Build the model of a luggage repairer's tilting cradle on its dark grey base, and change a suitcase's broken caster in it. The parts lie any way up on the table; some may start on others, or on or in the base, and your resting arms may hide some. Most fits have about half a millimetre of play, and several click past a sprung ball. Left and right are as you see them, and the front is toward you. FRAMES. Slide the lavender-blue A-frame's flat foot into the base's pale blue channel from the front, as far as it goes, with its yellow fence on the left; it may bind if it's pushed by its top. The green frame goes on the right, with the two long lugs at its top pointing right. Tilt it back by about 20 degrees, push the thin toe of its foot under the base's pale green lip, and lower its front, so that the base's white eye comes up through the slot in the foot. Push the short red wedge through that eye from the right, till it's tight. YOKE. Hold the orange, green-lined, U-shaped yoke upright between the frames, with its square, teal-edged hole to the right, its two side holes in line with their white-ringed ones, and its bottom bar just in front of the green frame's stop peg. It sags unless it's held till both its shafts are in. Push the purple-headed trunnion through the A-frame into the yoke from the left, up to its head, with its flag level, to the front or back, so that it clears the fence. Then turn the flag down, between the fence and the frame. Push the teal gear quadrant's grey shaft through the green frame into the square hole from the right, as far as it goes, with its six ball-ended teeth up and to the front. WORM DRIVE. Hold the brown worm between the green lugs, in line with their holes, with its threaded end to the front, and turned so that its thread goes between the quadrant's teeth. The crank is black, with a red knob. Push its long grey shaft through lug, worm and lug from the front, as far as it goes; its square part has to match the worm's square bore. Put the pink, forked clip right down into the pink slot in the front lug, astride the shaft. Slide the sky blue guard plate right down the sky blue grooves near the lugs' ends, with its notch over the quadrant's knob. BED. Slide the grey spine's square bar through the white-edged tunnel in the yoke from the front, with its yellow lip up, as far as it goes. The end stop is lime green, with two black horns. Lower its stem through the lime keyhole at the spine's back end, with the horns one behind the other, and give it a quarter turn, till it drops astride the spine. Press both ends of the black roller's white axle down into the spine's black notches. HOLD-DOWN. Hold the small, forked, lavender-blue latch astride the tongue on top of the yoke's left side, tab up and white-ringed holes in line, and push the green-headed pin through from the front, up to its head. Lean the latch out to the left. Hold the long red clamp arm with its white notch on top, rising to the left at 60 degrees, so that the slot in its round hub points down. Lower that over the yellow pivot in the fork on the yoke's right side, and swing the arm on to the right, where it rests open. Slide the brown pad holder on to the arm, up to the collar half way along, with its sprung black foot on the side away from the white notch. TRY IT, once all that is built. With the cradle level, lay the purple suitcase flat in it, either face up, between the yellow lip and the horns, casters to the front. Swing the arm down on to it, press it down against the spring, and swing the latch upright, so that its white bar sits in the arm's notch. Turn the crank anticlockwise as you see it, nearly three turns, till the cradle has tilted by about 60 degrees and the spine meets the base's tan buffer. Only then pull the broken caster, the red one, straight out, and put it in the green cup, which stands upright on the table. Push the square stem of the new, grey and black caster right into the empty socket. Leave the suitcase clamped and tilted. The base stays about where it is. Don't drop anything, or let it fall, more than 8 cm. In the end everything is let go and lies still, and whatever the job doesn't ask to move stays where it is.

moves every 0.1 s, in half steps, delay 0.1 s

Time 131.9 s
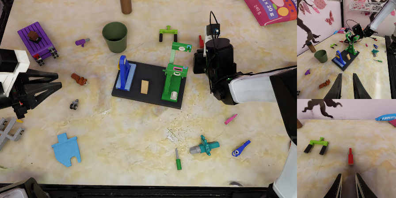C566 R550671368496553585600502504030 L454624312585527545547501412022

hold
R502504498
R499506496
R499506496
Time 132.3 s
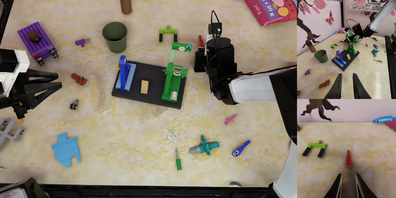C566 R551670369497551586600503502030 L454624312585527545547501412022

R499506496
R499506496
R499506496
R499506496
R499506496
R499506496
R499504496
R499504496
R499504496
R499504496
R499504496
R500504498
hold
R500508512
R499512522
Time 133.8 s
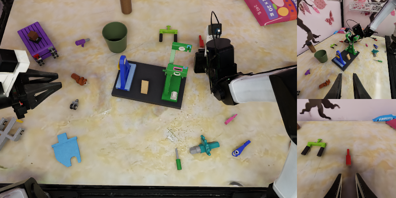C566 R551671368497552586600502502030 L454624312585527545547501412022

R498514531500502500500
R496500533
R494488535506502501500
R498486533506502501500
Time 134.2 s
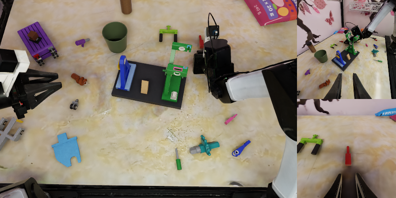C566 R551676370498554584600502502030 L454624312585527545547501412022

R498492533506502501500
R500494530
R500496530
R498490529
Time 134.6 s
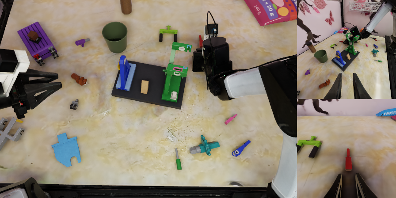C566 R551677373498554584600502501030 L454624312585527545547501412022

R499490524
R498490518
R500490514
R500490514
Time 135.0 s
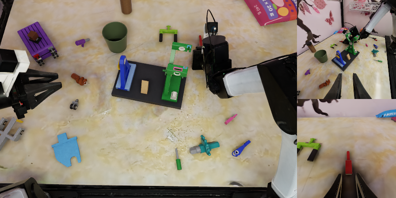C566 R551677374498553585600502501030 L454624312585527545547501412022

R500490514
R500490512
R497492508
R497492506
R499494504
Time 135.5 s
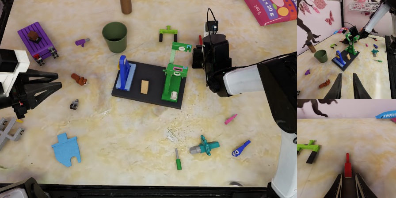C566 R551676375499553585600502500030 L454624312585527545547501412022

R498496502
R498496502
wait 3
R498498500500498500470
R498498500500500500470
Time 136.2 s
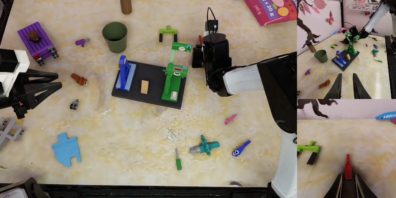C566 R551676376498552585600502501021 L454624312585527545547501412022

R500498500500500500488
R500498500500500500489
R500498500500500500489
R502484498498500500490
R503468494496500499490
R501444496498500500490
R500420500502500502490
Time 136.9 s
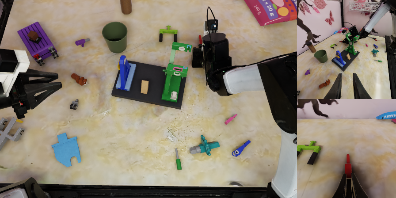C566 R551675376498554584600502501012 L454624312585527545547501412022

R498426502
R500448502
R501476496
R503492494
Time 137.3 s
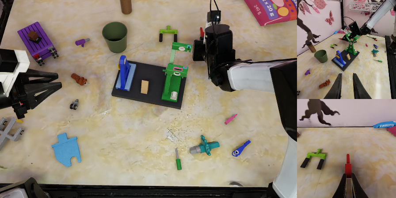C566 R550667377498551586600503501012 L454624312585527545547501412022

R503490494
R503486496
R502486498
R502484498
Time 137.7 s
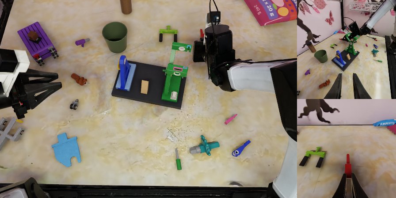C566 R550667376498553585600502501012 L454624312585527545547501412022

R502490500
R502496500
hold
R502504498
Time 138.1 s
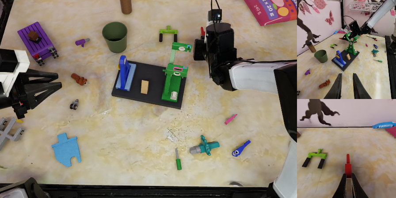C566 R551665376498552585600503501012 L454624312585527545547501412022

hold
hold
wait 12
R496494488491490493490 L498500500498500502500
R493490477480478488490
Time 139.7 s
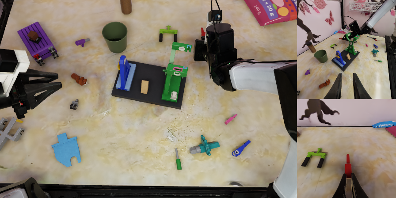C566 R551666376498553585600503501012 L454624312585528545547501412022

R489460459474460483490
R483432448473448479490
R476428424473424479490
R469442403473406481490
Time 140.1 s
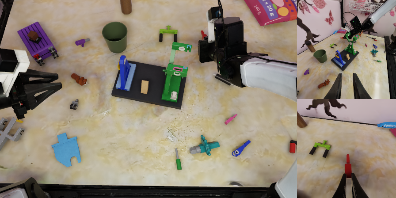C566 R551659370488561578598497517012 L454624312585528544546500411022

R468484377472392485490
R464514359472386489490
R458514346482384502490
R456504332492382513490
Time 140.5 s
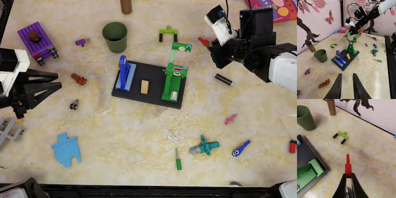C566 R549652357461569561580493559012 L454624312585529545546500411022

R457502340506390528490
R459498356519398538490
R465546386519422538490
R473586413516442534490
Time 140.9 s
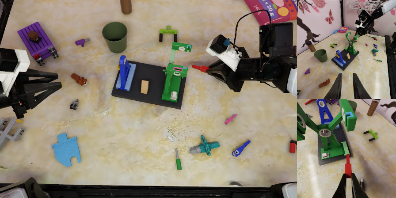C566 R546654336432563537545496589012 L454624312585529545546500411022

R468594436510460527490
R464584452505472522490
R460542473504482516490
R460514489502490512490
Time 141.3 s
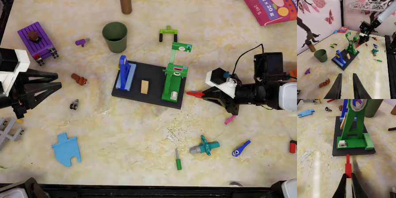C566 R544669325421555525529499596012 L454624312585529545546500411022

R461502493499490510490
R466504488493492509490
R476510483489494507490
R482512482487494506490
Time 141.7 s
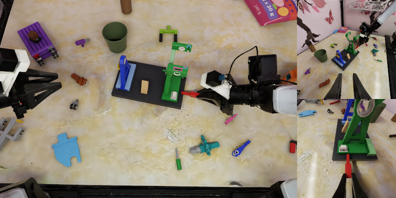C566 R540668326419552526526494596012 L454624312585529545546500411022

R486514482487496506490
R486514482487496506490
R485514480487496506490
R487514479487494506490
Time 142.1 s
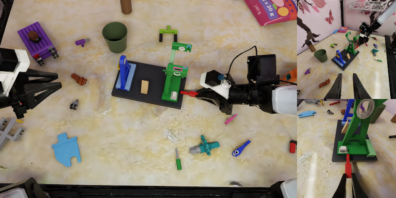C566 R539668326419552526526494596012 L454624312585529545546500411022

R490512481486496504490
R494506487490496503490
R495502491494498503490
R497500494
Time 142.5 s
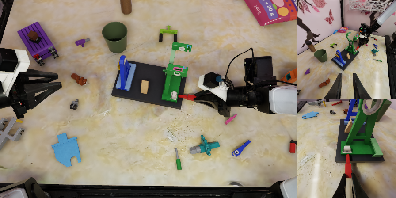C566 R538670324417552522525499597012 L454624312585529545546500411022

hold
hold
hold
hold
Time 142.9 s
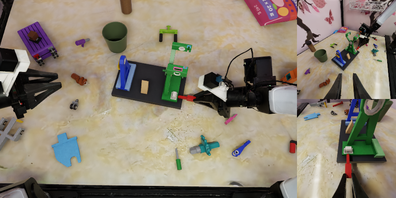C566 R538670324417551521524500597012 L454624312585529545546500411022

hold
R498500502
R495498505
R493496505
R491496507500502500490
R493496507
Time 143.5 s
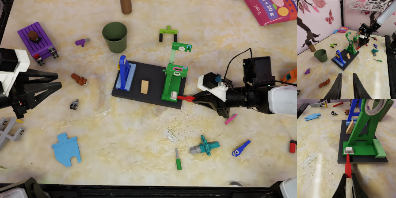C566 R537670323416551520524502597012 L454624312585529545546500411022

R495496509
R497498508
R501498510
R501498510
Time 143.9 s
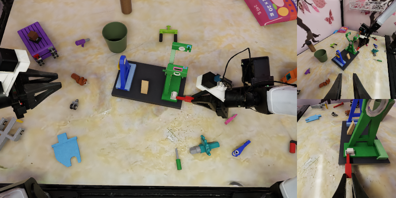C566 R536670323416551519524503597012 L454624312585529545546500411022

R501498510
R501498510
R501498508
R501498506
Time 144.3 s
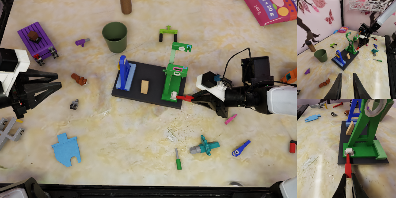C566 R536670324416551520525502597012 L454624312585529545546500411022

R501498504
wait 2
R503498506
R505496507
R505496507
R505496505
R504500501
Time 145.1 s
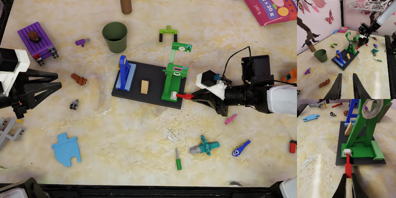C566 R536669325417551521525500597012 L454624312585529545546500411022

R504502499
R504502499
R504502499
R504502499
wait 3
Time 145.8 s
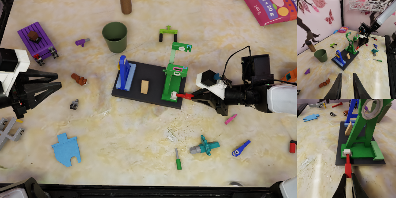C566 R536669325417551521525500597012 L454624312585529545546500411022

R498502498
R496500499
R494500499
R494500499
R494500501
R492500501
R490500501
R488500502
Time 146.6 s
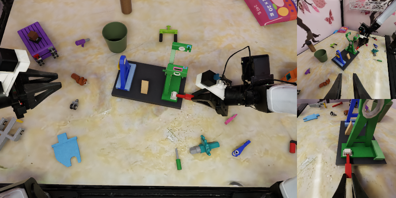C566 R536669325417551521525501597012 L454624312585529545546500411022

R486500502
R484500502
R482500504
R482500504
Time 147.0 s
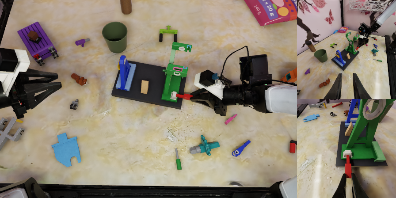C566 R535669325417551521525501597012 L454624312585529545546500411022

R483498506
R483498506
R481496507
R480494505
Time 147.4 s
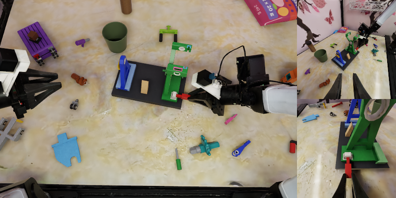C566 R533670325417552521525501597012 L454624312585529545546500411022

R478490505502498504490
R478486503505496505490
R480486503505496507490
R478480503507494509490
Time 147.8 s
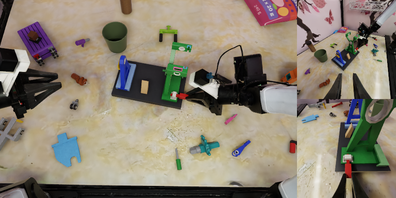C566 R532670325417552521525501597012 L454624312585529545546500411022

R474476503509492511490
R476476501509492509490
R472470502509490511490
R468466502512488513490
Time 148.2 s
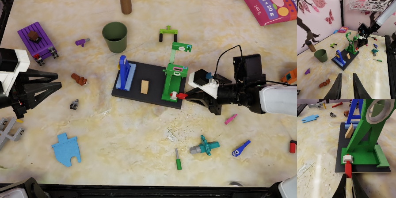C566 R532670326417552520525501597012 L454624312585529545546500411022

R468466502512488515490
R464462503514488514490
R462460501514486516490
R462458503514486516490
R462460503514486516490
R462460503514486516490
R462458503514486516490
R462458503514486516490
R462460503514486516490
R462458503514486516490
R462458503514486516490
R476474503509492509490
R490488503502498504490
R494492503502500502490
R500498502500502500490
R500498502500502500514
R498498502500502500511
R498498500500500500509
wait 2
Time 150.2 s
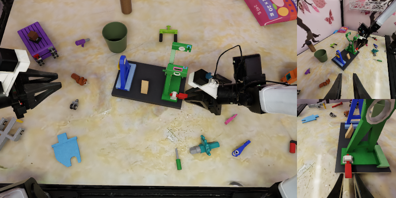C566 R531670326417552520525501597023 L454624312585529545546500411022

hold
R511492491498498500500
R524488481496498501500
R523486479
R537468487
R547454492506498503500
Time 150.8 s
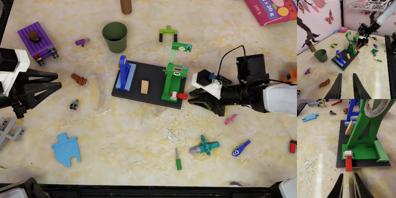C566 R535670324418554520525504597023 L454624312585529545546500411022

R538458495506498503500
R517468492505496505500
R498482486503494506500
R494488487501494506500
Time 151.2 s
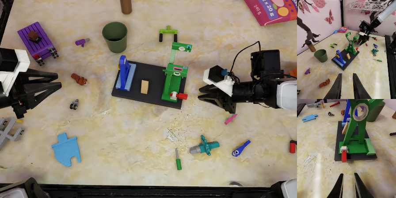C566 R541666325419553523527501596023 L454624312585529545546500411022

R495488489501496504500
R495488491501496504500
R495488493
R497490494
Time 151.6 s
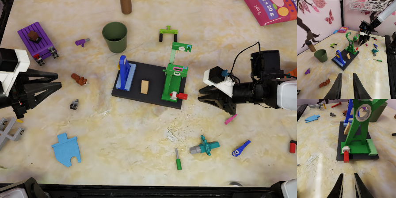C566 R541665324418553521526502596023 L454624312585529545546500411022

R498494496
hold
hold
hold
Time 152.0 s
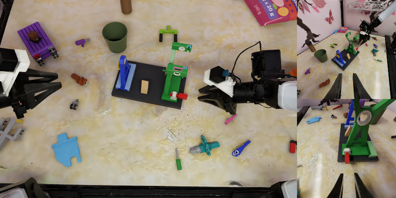C566 R540664324417552521525501597023 L454624312585529545546500411022

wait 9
R513508490495498491500
R528514484491494481500
R557512487489492465500
R582504497490490451500
R622494508489488433507
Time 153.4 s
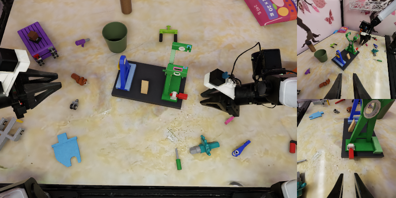C566 R543665322421559516522503597023 L454624312585529545546500411022

R646492507486484419507
R662494507483482412508
R670500502478482408500
R673502500476484406506
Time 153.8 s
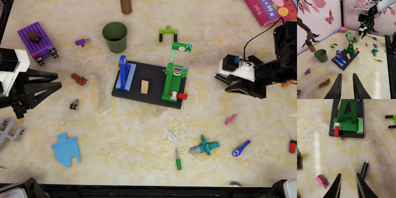C566 R562659330445582516518493598032 L454624312585529545546500411022

R676496502476484406500
R676490508476486406506
R679486511478486406505
R669486511479488414506
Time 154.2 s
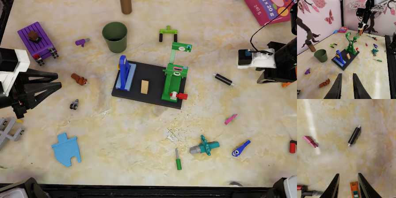C566 R584656336484598511509490599040 L454624312585529545546500411022

R657484510482490420500
R634486509483492432500
R616488509484494442500
R590492507486496455500
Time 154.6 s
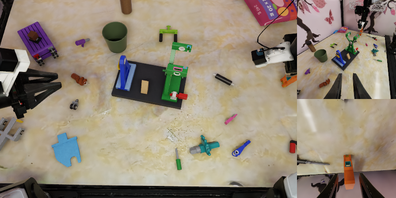C566 R603654339518598507502492600044 L454624312585529545546500411022

R573496505489498465500
R552498499491500477500
R538498501494500483500
R531500502495500489500
